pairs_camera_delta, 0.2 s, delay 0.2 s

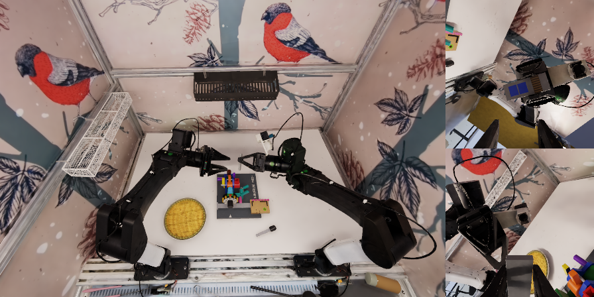R 74 43 736, -95 -10 30, 29 4 95, 24. L 10 57 716, 97 15 21, 21 -92 -33, 39. Camera 883, -1 -64 -77

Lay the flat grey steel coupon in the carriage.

R: position x=-5 y=+8 z=-7 rotation rx=+4.9 ry=-18.6 rz=-11.0 grip=-24 | L: position x=+3 y=+2 z=+8 rotation rx=+23.9 ry=+0.7 rz=-1.8 grip=-1
